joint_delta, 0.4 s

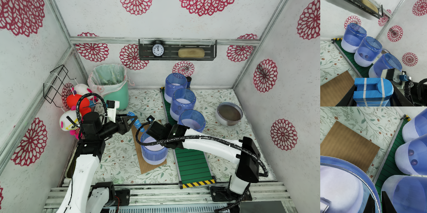R joints 62 104 88 -50 33 11, 280 31 187, 67 6 -74, 53 -73 43, 9. L joints 1 53 42 -5 50 -19, 287 183 305, 63 -76 -18, -60 -62 51, 45. Camera -113 80 888, 62 -4 -78, -4 -100 2

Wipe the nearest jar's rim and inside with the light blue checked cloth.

R499506500505492508491 L523384349785708550455
